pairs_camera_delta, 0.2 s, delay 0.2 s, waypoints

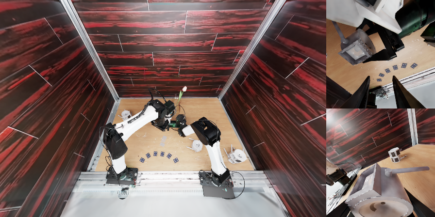R -40 120 780, -100 -3 3, 4 -42 91, 72. L -21 134 685, -1 56 83, 84 45 -30, 48. Camera 795, -1 -63 -78

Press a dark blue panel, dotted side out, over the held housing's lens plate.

R: position x=+0 y=+5 z=+3 rotation rx=-1.6 ry=+0.7 rz=-0.5 grip=-41 | L: position x=+20 y=+37 z=-17 rotation rx=+0.8 ry=+15.6 rz=+17.3 grip=+1
